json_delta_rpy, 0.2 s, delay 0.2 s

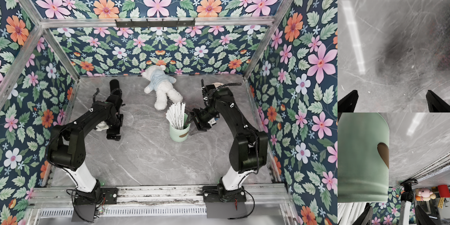R 270 -146 175, -21 61 -76, -95 -31 2, 56. L 319 230 47, -1 0 -100, 100 0 -1, 96. Camera -82 -48 941, 50 0 -87, -2 -100 -1

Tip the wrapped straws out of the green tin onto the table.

{"right": {"position": {"x": -4.3, "y": 13.1, "z": -3.5}, "rotation": {"roll": 0.0, "pitch": -0.4, "yaw": 0.0}, "grip": 0.58}, "left": {"position": {"x": 1.6, "y": -0.2, "z": -13.8}, "rotation": {"roll": -0.1, "pitch": -0.4, "yaw": 0.0}}}
